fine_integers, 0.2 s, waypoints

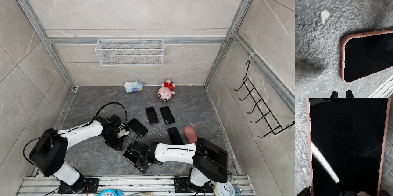R 116 -36 25, 11 21 -97, 84 -54 -2, 72. L 181 100 48, -24 -34 -91, -48 -77 42, 11. Camera -117 -57 888, 64 -1 -77, -1 -100 0
11622,-3604,2506,-26241,-14382,-3049,7201,18070,9972,4848,26216,-7533,-1949,1121

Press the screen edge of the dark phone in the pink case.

10834,-5781,608,-26925,-14940,-2077,7190,18725,9499,4487,27251,-7668,-1608,1110
